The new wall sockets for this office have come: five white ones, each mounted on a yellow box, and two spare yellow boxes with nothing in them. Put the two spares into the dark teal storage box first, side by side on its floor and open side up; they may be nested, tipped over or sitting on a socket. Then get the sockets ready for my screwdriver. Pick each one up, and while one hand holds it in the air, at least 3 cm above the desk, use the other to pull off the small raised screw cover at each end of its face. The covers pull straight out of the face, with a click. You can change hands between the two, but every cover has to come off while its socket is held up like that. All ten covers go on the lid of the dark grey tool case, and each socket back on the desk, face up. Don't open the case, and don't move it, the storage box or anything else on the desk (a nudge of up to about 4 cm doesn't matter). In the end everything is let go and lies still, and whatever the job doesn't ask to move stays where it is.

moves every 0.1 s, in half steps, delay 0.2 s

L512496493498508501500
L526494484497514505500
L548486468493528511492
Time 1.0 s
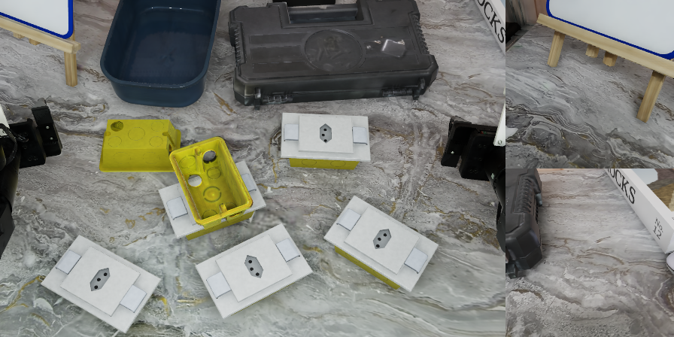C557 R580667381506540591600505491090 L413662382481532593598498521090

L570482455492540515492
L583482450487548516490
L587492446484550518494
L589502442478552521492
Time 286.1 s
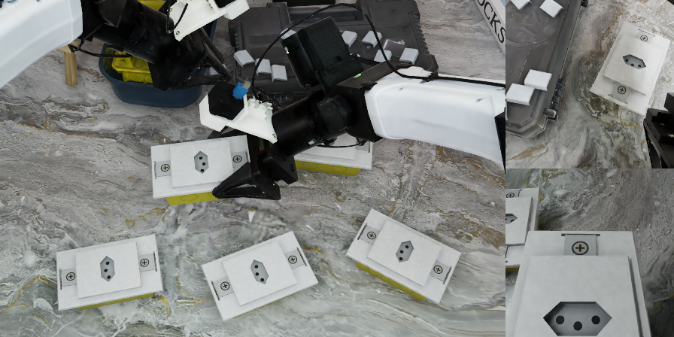C557 R485661356416553488488502599077 L491646386569570518531494405026

R501558494 L570504588513464497490
R501554494 L568502589513464497490
R501546494 L570502588513464497490
R502540493 L568502589513464497490
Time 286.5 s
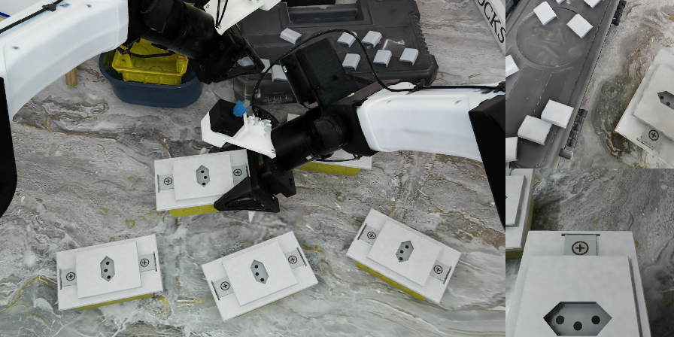C557 R485669356416553488488502599077 L502652396566570527543495410026

R502534493 L567502587513464497490
R504530492 L567506584513462497490
R504530492 L565510581513460497490
R504528489 L556508571512462495490
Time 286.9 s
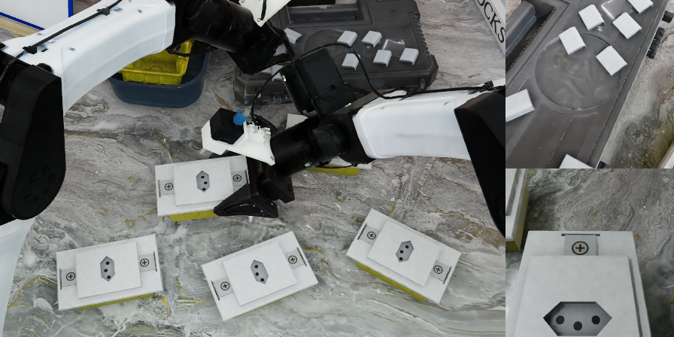C557 R485671357416552489488501599077 L512656406562569537554496416026

R504526489 L544518560510470497490
R505524488 L533528553510478497490
R505522488 L522530542512484498490
R505524488 L513530531512488498490
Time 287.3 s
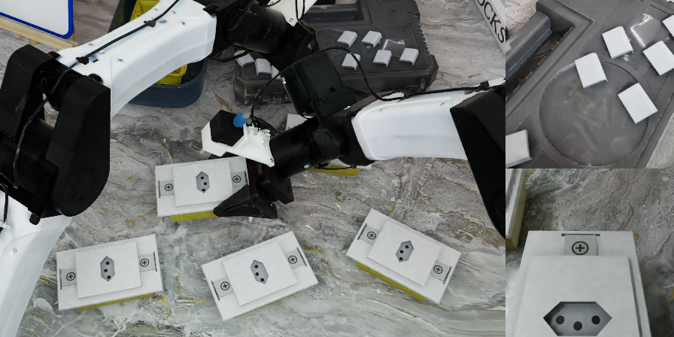C557 R484672357415552489488500599077 L520663413557569544564496423026

R505524488499500493490 L511516522513490497490
R504520489 L512506518512492495490
R502512493 L511500517510492497490
R499506496 L509500511507492499490
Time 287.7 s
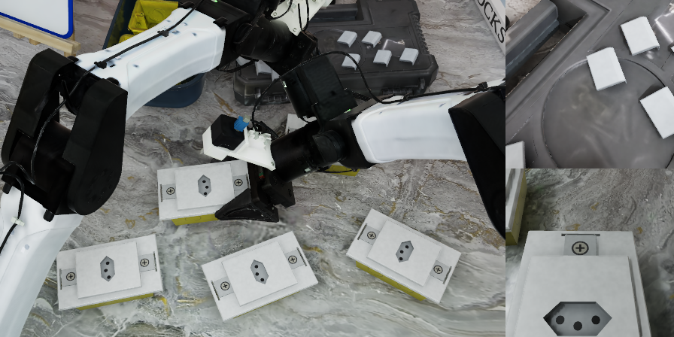C557 R485674356416554489488501599077 L520668415557568547566497425026

R500502497500500500514 L509500511507494499514
R502502499500500500513 L508502509507494499514
R502502499500500500512 L508502509507494499513
L508502509506494501500
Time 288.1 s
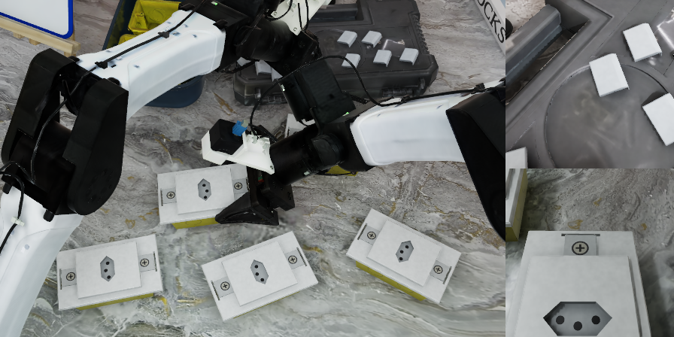C557 R485675356417554489487500599088 L520668416557567548566497425038

L508498509506494501500
L506496508506496501500
R506484498 L503480503
R510464500 L496468501
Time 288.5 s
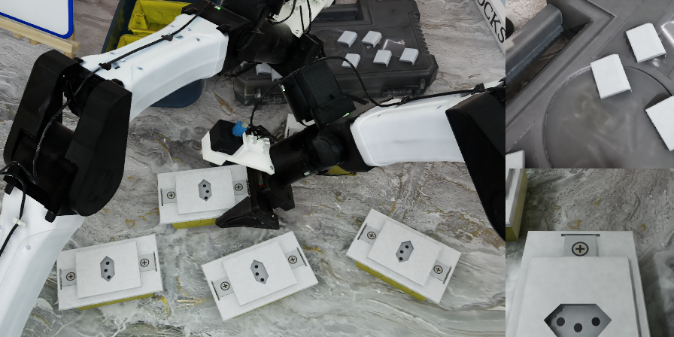C557 R485675356417554489487500599088 L521669416556566550567499426039

R517432502 L491442495
R524394506 L487416490
R522376511 L473398486502502499500
R521378513504500505500 L463378484
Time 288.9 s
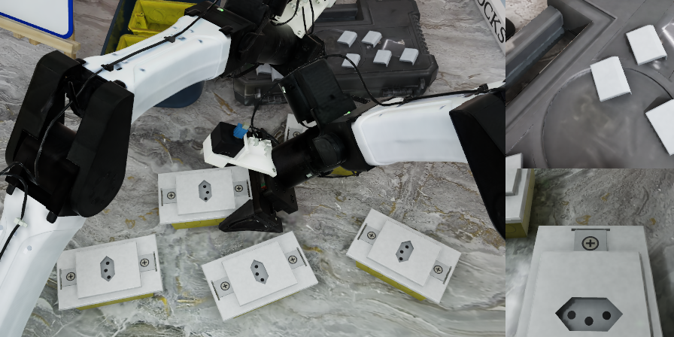C557 R486672354418556487486503599089 L521669416555567550568499426039

R521414506 L439384486506510495500
R517444499 L418404485506516495500
R515464496 L413436489505516496500
R512466498 L414458493503518497500
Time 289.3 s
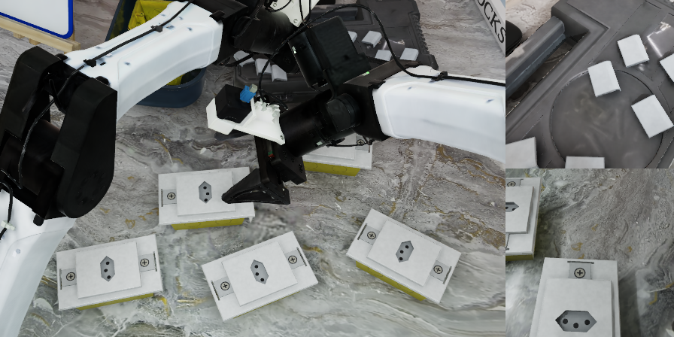C557 R488659356417555489486500599089 L516659413556567548566499425039

R507462505 L429464489505522496500
R504458507504502507500 L442458480506524495500
R503458510504502507500 L456446482508522494500
R503458510504502507500 L463436487509520492506
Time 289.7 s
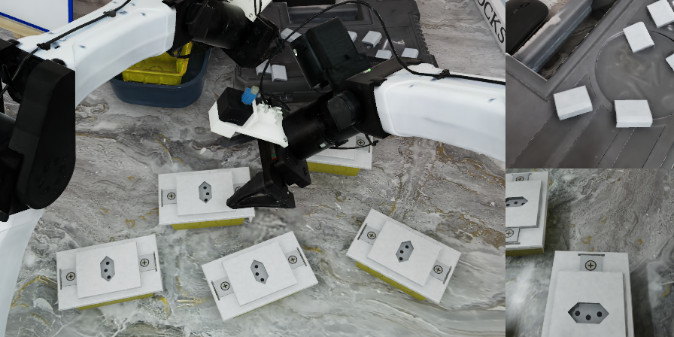C557 R489660354419557487486504599089 L502662413557570544563497422039

R502462509504500507500 L469436487509518492506
R501476504 L469446484508516494500
R500492500 L469452481506514495500
R500504497 L472454485506512495500
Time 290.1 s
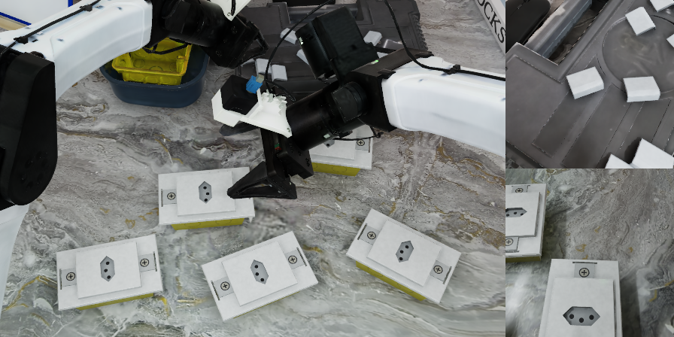C557 R489654356416554488487500599089 L498660413560568542558498419044

R502506499 L474452485506512495500
R500504500 L476450486506512495500
R500504500 L474448485506510495500
R500504500 L477450485503510495500
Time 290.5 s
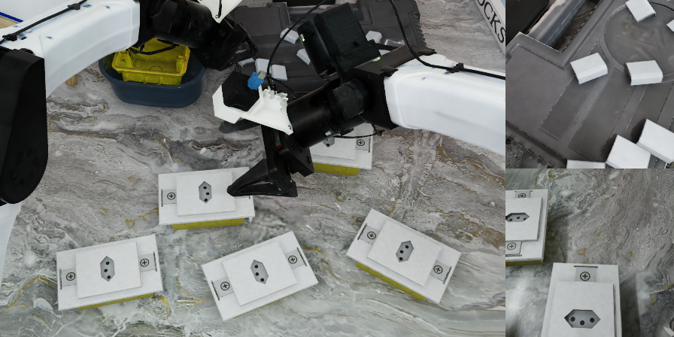C557 R489654356416554488486501599089 L495661413561568540556499417044

R500504500 L482450484503508495500
R500504500 L489450486503508495500
R500504500 L491450486503506495500
L491452486503506495500
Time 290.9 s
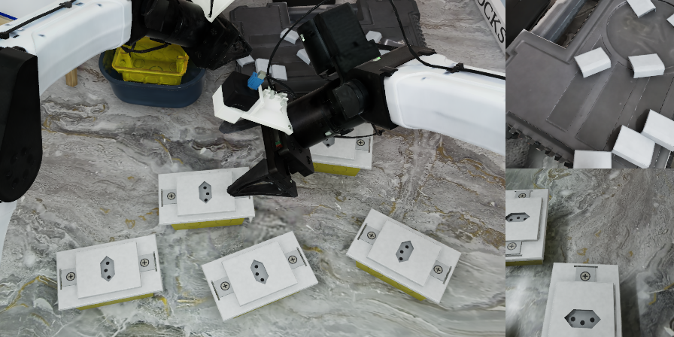C557 R489654356416554488486501599089 L493661413562568539555499416044

R500504500 L491452486503506495500
R500504500 L491456489505504496500
L494470492
L498494494
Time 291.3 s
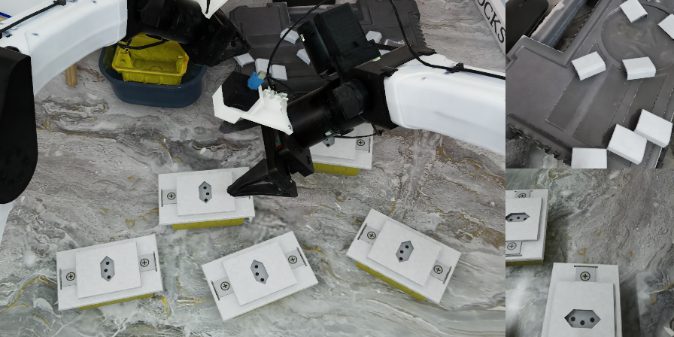C557 R489654356416554488486501599089 L492655412564566540553499415044

L499514496
L499520496
L500516500
L500510503
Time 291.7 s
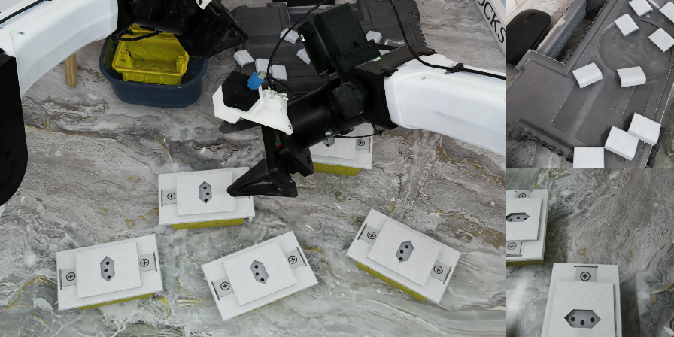C557 R489654356416554488486501599089 L492653411565565539552500415044

L500508503
L500508503
L500508503
L500508503
L500508503
L500508503
L500508503
L500508503
L500506503
L500506503
L500502503
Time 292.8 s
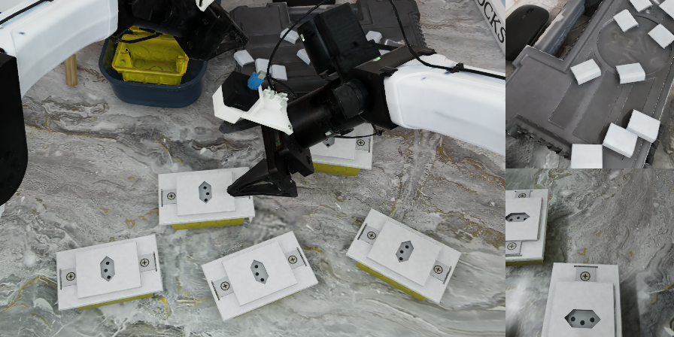C557 R489654356416554488486501599089 L492654410565566539552499415044

hold
L501496502
L500498503
L506508508
